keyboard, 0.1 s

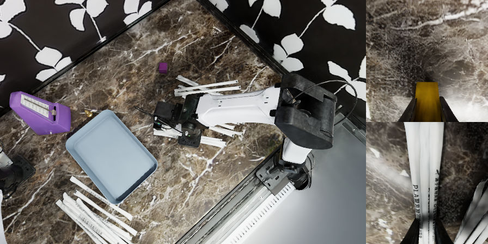R 29 768 186, 1 100 0, 21 0 98, 22. L -500 760 72, -24 94 23, 72 1 70, 28. Camera 781, 0 96 30, 100 0 0

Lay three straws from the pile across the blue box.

R> f1 s2 x4 L> d6 r14 s1 e3 x7
